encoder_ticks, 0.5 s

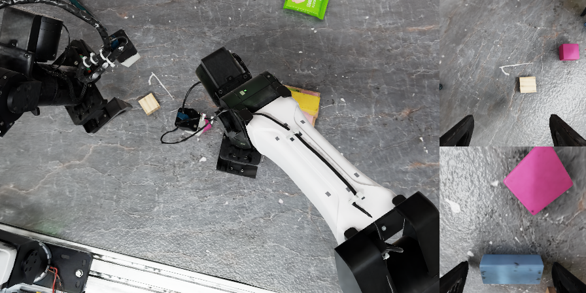R joints 46 125 94 -58 0 -45, 290 -7 19, 0 0 -100, 100 1 0, 91. L joints -4 81 50 -35 19 39, 315 229 92, 35 -35 -87, -72 -69 -1, 80. Camera 141 0 755, 17 4 -98, 23 -97 0
2574,3473,3115,1383,2050,1535,91,2001,2974,2615,1649,2263,2490,80

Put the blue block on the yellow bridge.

2573,3473,3115,1383,2051,1535,52,2001,2974,2615,1649,2263,2490,81
